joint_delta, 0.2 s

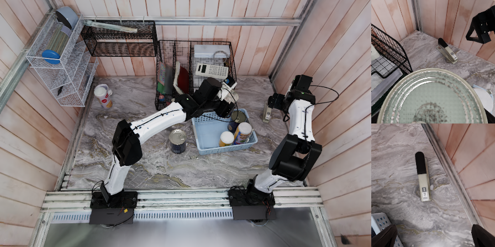R joints -24 89 79 -46 1 0, 363 -470 198, 50 -25 -83, -43 -90 1, 86. L joints -54 121 115 -24 1 0, 354 -195 264, 50 -71 -49, -82 -57 0, 83. Camera -189 0 948, 53 -2 -85, -2 -100 1

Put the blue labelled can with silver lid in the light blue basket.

R500500500500500500501 L500496476530499498485
